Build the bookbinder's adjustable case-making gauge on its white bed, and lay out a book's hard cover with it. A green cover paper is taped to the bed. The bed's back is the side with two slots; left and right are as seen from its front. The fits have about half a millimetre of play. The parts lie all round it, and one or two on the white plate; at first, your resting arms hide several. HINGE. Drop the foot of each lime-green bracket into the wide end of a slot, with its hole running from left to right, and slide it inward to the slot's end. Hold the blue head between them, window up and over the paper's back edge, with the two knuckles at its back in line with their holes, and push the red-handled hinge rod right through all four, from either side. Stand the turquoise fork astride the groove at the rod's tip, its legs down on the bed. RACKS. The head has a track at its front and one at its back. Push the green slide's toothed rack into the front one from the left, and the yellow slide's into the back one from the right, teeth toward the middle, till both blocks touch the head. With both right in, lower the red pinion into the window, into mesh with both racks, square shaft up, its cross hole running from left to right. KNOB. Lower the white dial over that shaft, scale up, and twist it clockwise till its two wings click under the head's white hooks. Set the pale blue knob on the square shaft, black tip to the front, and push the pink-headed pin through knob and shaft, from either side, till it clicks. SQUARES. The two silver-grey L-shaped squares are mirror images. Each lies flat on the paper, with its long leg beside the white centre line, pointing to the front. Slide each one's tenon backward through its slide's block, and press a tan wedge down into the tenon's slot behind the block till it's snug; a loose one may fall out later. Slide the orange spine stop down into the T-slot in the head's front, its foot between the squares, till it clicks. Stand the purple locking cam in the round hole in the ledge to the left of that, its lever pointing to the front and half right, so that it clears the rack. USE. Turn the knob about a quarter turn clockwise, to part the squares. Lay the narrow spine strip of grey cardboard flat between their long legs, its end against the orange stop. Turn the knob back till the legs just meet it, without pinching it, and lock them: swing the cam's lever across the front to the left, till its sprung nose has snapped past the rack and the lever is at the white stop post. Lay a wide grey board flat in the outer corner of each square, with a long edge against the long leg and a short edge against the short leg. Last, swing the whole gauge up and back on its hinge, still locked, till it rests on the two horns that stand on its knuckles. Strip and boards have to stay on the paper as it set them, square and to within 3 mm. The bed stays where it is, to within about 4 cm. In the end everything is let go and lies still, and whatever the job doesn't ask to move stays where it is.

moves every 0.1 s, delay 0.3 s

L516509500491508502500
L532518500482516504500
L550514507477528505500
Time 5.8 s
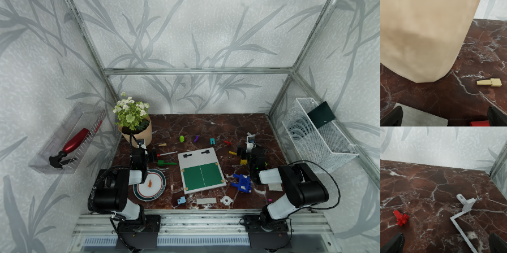C549 R587696386508529595599484496094 L432704380484547587598501518094

L560506512475537506500
L560502513474540506460
L559504508473542507460
L556507503471542507460
L554507499471541507476
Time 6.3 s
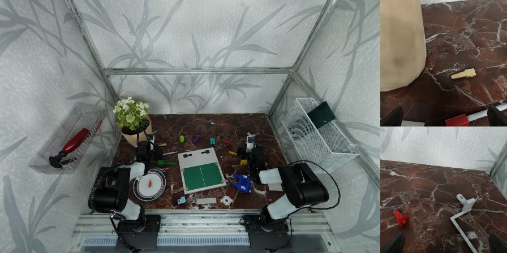C549 R587696386508529595599484496094 L447704386505563578599507488077

L554504502472540507485
L555501504474540506500
L553505514479534505500
L550510520484529504500
L535517514490518502500
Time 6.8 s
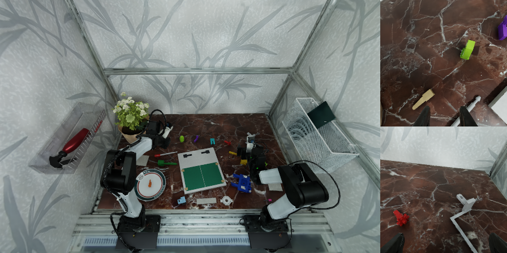C549 R587696386508529595599484496094 L466701396528581552584506446033

L522519508494510500500
L509514498496505499500
L506505500498503498500
L504499501
L504498501
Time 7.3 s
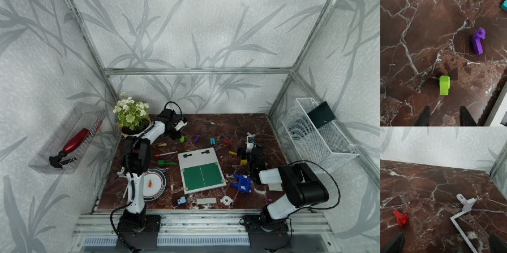C549 R587696386508529595599484496094 L482704406535587534567502426033

L504499501
L504499501
L503499501
L502501499
L500502498
L499502499
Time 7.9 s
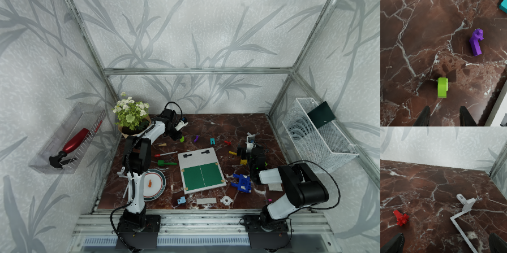C549 R587696386508529595599484496094 L483704407537587533566501425033

hold
hold
hold
hold
hold
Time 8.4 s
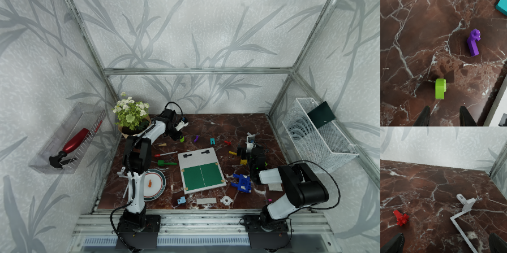C549 R587696386508529595599484496094 L483705406538587532565499424033

L500503505502499500500
L502506509503498500500
L504513513503498500500
L505518515503498500500
L506519513502498500500
L507515511503498500500
L507508509503498500500
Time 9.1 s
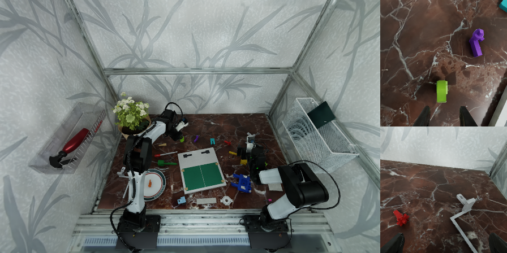C549 R587696386508529595599484496094 L484708407538587532565499424033

L506505508503498500500
L505503506503498501500
L504503505
L504501505
L504501504
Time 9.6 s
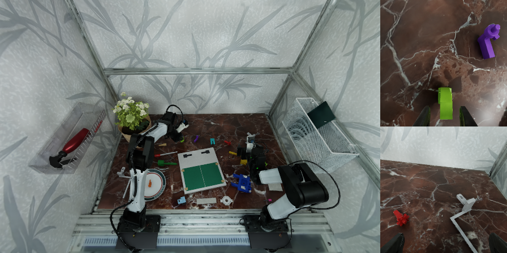C549 R587696386508529595599484496094 L484714409538587531566499425033

L503501503
L503501503
L503501502
L501502501
L500502500
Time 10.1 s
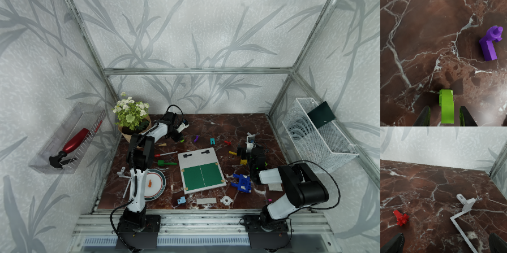C549 R587696386508529595599484496094 L485714410537587533566500425033

L499503499
L499503498
L499503498
L499503498
L499502498
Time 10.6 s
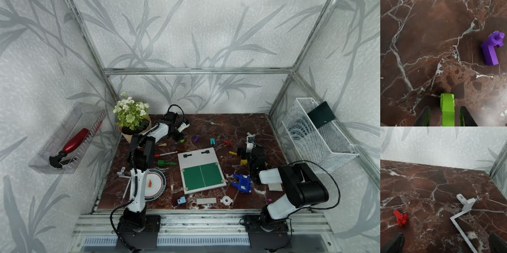C549 R587696386508529595599484496094 L485713411537586535567502426033

L499501498
hold
hold
hold
L500499500499501500468
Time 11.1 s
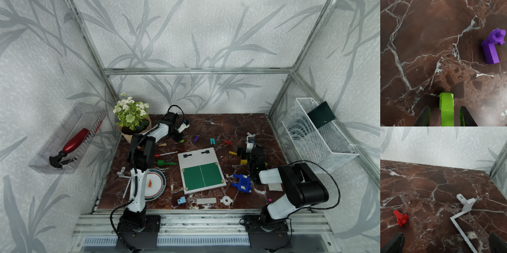C549 R587696386508529595599484496094 L485714411536587534567501426033

L500499500499501499468
L501499500499501499486
L502499499500501499489
L502499499500501499489
L502499500500501499489
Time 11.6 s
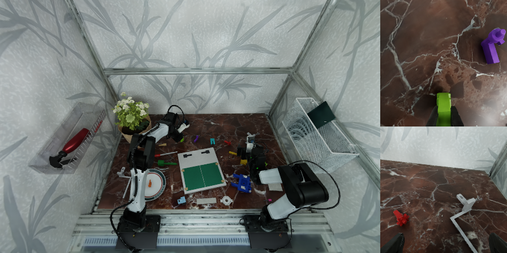C549 R587696386508529595599484496094 L485714411536587534567501426012

hold
hold
hold
hold
hold
hold
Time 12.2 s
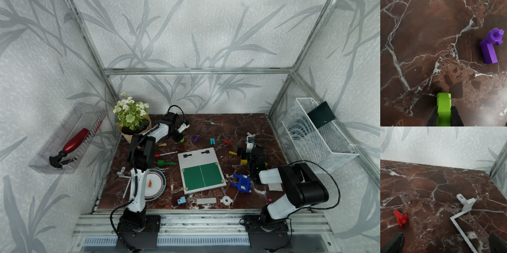C549 R587696386508529595599484496094 L486714410537587534566501425012

L497489505501495501490
L494480509502490501490
L494466500508472501490
L494455490514455501490
L496454471517447502490
L501448469522446502490
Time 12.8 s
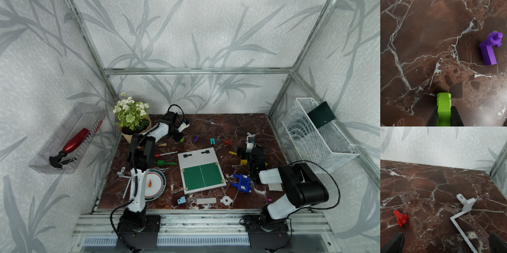C549 R587696386508529595599484496094 L485713411535587535571500430012

L497455470524445502490
L489467467522442503490
L490476464521444502490
L493478461522447502490
L497492466519459501490
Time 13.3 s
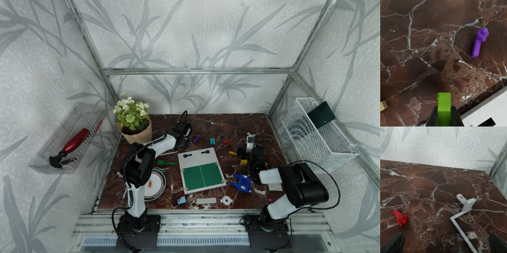C549 R587696386508529595599484496094 L489706393507585553594512469012

L498505474516469501490
L492515487510480503490
L485522494505488506490
L482514498504493506490
L485502500505495504490
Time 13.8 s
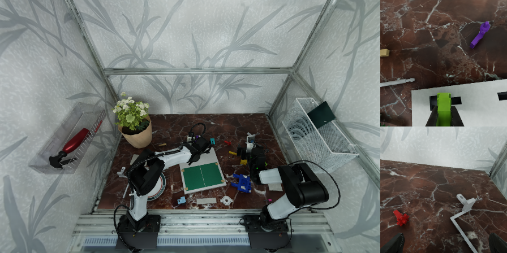C549 R587696386508529595599484496094 L498706378482576562598514512012

L485502500503495504490
L486503499502496504490
L485503498502496504490
L486503499502496504490
L486503498502496504490
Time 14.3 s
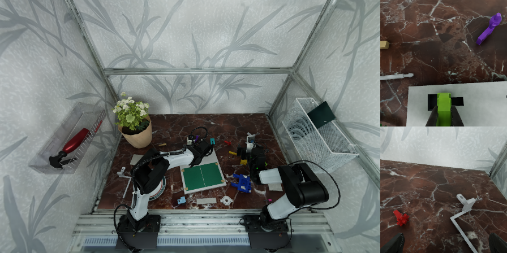C549 R587696386508529595599484496094 L497710378478575563597515517012

L488503497500497504490
L491502497499498503490
L495500497
L496500498
L497500498
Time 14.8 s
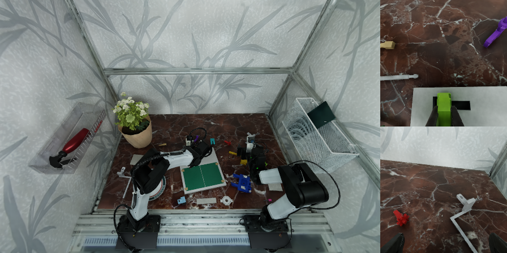C549 R587696386508529595599484496094 L495710378474572564597516521012

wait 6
L501498501
hold
hold
hold
L501499499
L501499496500499501490
L502499494
L504498493
L506498492
L507498491
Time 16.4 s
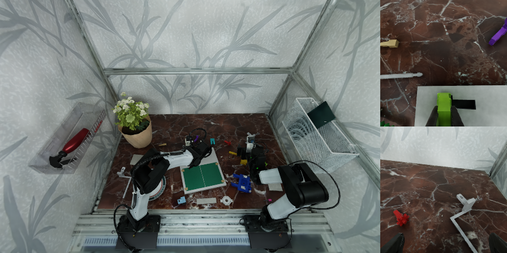C549 R587696386508529595599484496094 L493711377472573563596518522012

L506498492
L506498494501501502490
L507498494500502502490
L507499493500503502490
L507500494499503501490
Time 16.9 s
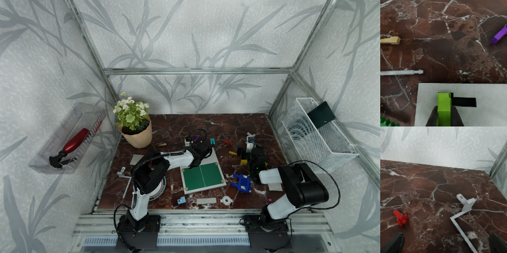C549 R587696386508529595599484496094 L493711376472573563596517524012

L507501495498503499490
L506502496497502498490
L506503496497502497490
L506503496496502496490
L507504496495503495490
L506504497495502495490
L505503497496502495490
L505503497496502496490
L505503497497502497490
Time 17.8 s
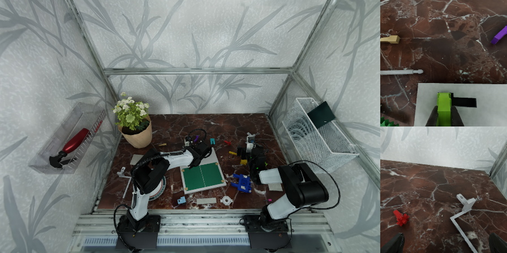C549 R587696386508529595599484496094 L493711376472574562596516524012

L505503497497502497490
L505503497497502498490
L506503497497502498490
L506503497497502498490
L505503497498502498490
L505502497498502498490
L505502497498502498490
L505502497
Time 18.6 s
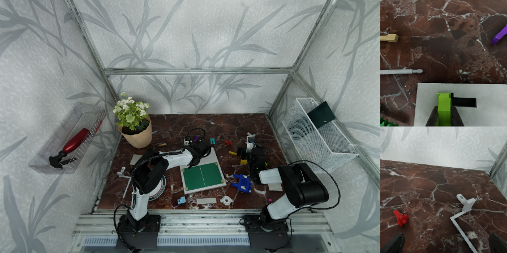C549 R587696386508529595599484496094 L493711376474575561596514524012

L504502497
L504502498
L503502498
L502502498
L502502498
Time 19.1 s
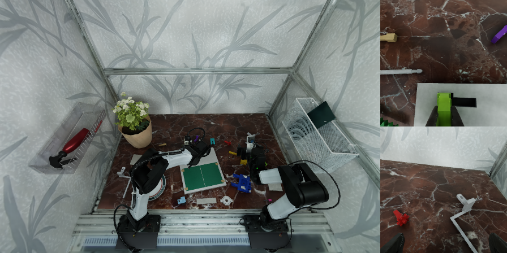C549 R587696386508529595599484496094 L493711376474576560596514523012

L502502498
L502502498
L502502498
L502502498
L502502498
L502502498
L501502498
L503504497495501496490
L505507496492502491490
L505507497490502488490
L505508497489503487490
L504507498489502488490
L501503499491502490490
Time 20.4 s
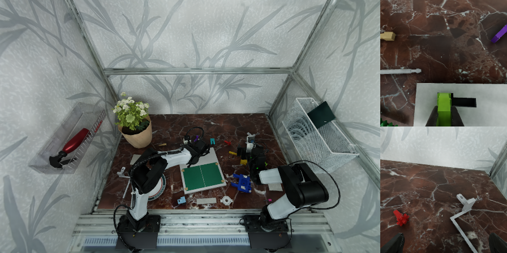C549 R587696386508529595599484496094 L493712377478578558597511523012

L499502500494501493490
L498501501497501497490
L497502501
L497502501
L496503500
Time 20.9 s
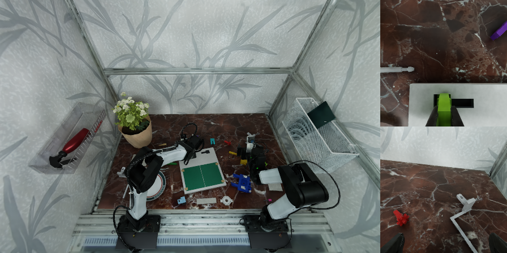C549 R587696386508529595599484496094 L493713378489586550597499522012

L496503500
L496503500
L496503500
L496503500
L496503500
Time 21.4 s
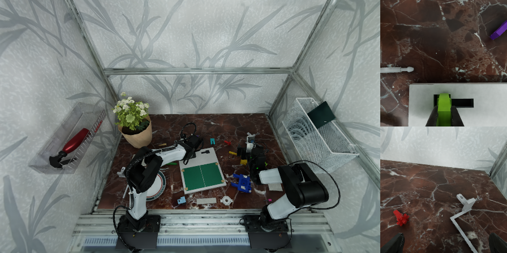C549 R587696386508529595599484496094 L492713378491586549598498521012

L496503500
L496503500
L496503500
L497502500
L497503500
L497503500
L497502500
L498502500
L498502500
L498502500
L498502500
L499502500
L499502500
L498502500
L498502500
L498502500
L499502500
L501501500
L503500500500499500490
L504499502
L505498503501499499490
L506497504
L508497504501500498490
L509496505
L510495505502500497490
L511494505502500496490
L512494505502500496490
L512493505502500496490
L513493505502500495490
L516493506502500495490
L518493506503500495490
L520494506503500495490
L521494506503500494490
L522495506502500495490
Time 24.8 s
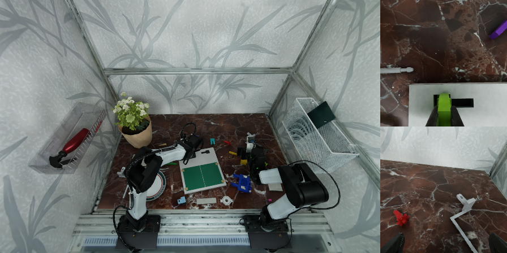C549 R587696386508529595599484496094 L493713378491587549598499521012

L521496506502500496490
L522496506502500497490
L523496506502500497490
L524496506503500496490
L524497506503500496490
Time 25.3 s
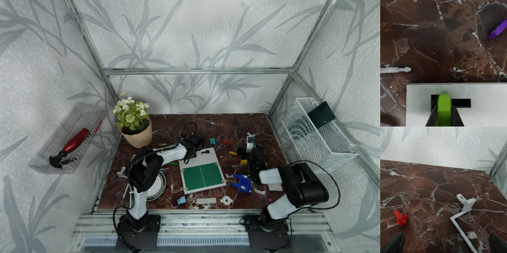C549 R587696386508529595599484496094 L493713378490587548598499522012

L522497506503500496490
L522497506503501496490
L520497506503500496490
L518497505503500496490
L517497505503500496490
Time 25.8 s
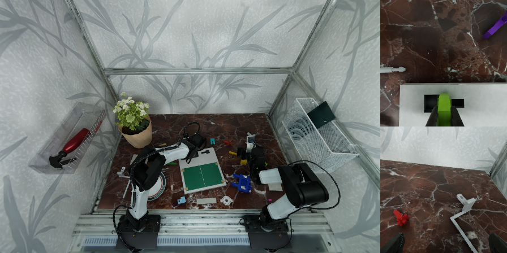C549 R587696386508529595599484496094 L496713379490587548598500521012

L516497505503500496490
L516497505503500496490
L516497505503500496490
L514497505503500496490
L511497504502500497490
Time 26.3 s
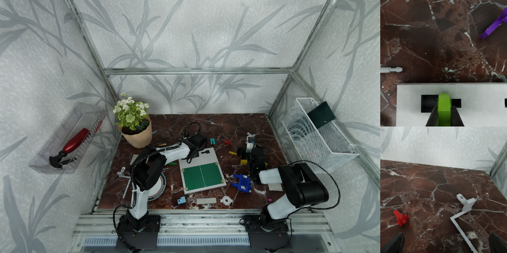C549 R587696386508529595599484496094 L497713379490587548598500521012

L508497504502500497490
L508497504502501497490
L507497503502501498490
L506497503502500498490
L505497503
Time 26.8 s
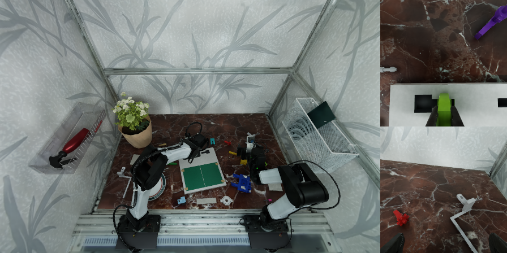C549 R587696386508529595599484496094 L499713379491587549598498522012

L504497503
L503497503
L502497502
L502497502
L502497502
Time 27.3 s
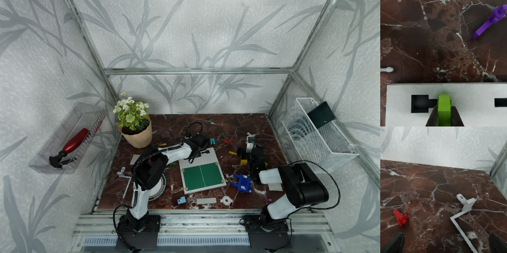C549 R587696386508529595599484496094 L500713379491587549598498522012

L502498502
L502497502
L502497502
L502498502
L502497502
L502498502
L501499501500500500490
L499500499
L499500500500500500521
L500500500500500500521
L499500500500500501517
L488496504502497504500
L488495505502497504500
L488495505502497504500
L488495505502497504500
L488495505502498504500
L489495504502498504500
L491495503502498504500
L491496503502498504500
L492496503502499503500
L494497502
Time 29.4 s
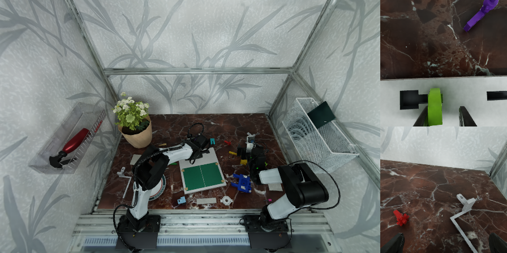C549 R587696386508529595599484496094 L503714378495588547598495520032

L495498501
L497498500
hold
hold
hold
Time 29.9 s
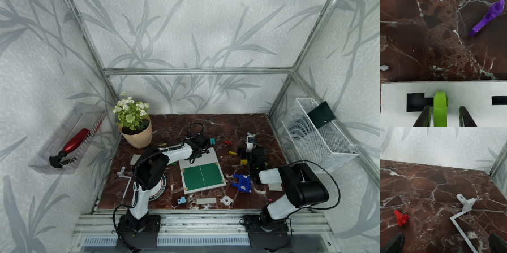C549 R587696386508529595599484496094 L501714379492587549598497521032

hold
hold
hold
hold
hold
hold
